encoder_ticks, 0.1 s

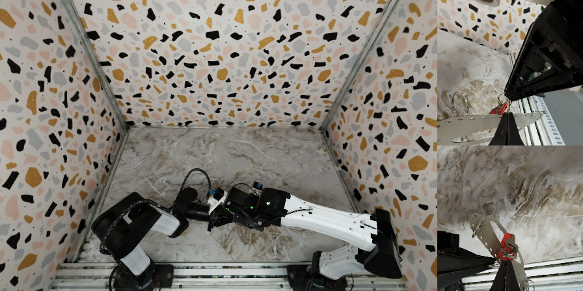R joints 66 84 72 -64 13 83, 156 -45 154, 30 10 -95, -28 -94 -19, 2. L joints -40 95 21 63 59 -16, 159 -12 135, -15 -98 -9, -90 10 42, 2. Camera -121 57 875, 64 -1 -76, 0 -100 2
2801,3009,2866,1315,2201,2993,2,1594,3125,2281,2769,2718,1865,2

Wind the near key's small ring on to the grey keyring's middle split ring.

2743,3030,2901,1274,2050,2934,0,1601,3140,2293,2732,2770,1986,0
